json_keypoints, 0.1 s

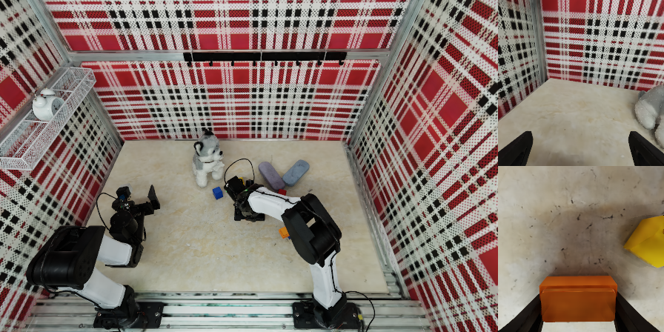R 339 -72 21, 30 -4 -95, -2 -100 3, 60. L 370 333 141, 98 18 -3, 18 -98 6, 95. Camera -119 -73 887, 63 1 -78, 0 -100 -1
{"right": {"points": [302.8, -67.6, 135.5, 339.9, -32.0, 19.9, 338.1, -112.4, 22.6]}, "left": {"points": [251.7, 311.3, 144.4, 380.2, 277.0, 144.5, 359.1, 389.4, 137.4]}}

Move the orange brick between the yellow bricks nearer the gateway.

{"right": {"points": [301.6, -64.7, 133.8, 341.0, -45.8, 20.2, 340.4, -86.6, 20.6]}, "left": {"points": [251.7, 311.3, 144.5, 380.2, 276.9, 144.6, 359.2, 389.3, 137.5]}}
